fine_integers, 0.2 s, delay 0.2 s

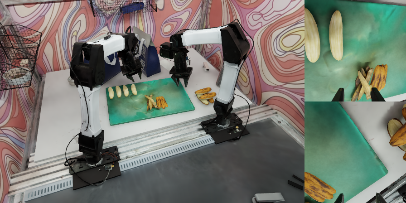R 221 -186 112, -10 -13 -99, -68 -72 16, 40. L 322 29 134, 12 -28 -95, -4 -96 28, 35. Camera -475 210 709, 70 -23 -67, -32 -95 -1
22128,-18650,11206,27713,-11045,-662,3955,32220,2917,13408,28490,-346,1820,3454

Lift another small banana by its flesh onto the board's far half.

21941,-22681,11779,25727,-14258,1501,3976,28614,-2066,14752,27479,417,-2059,3466
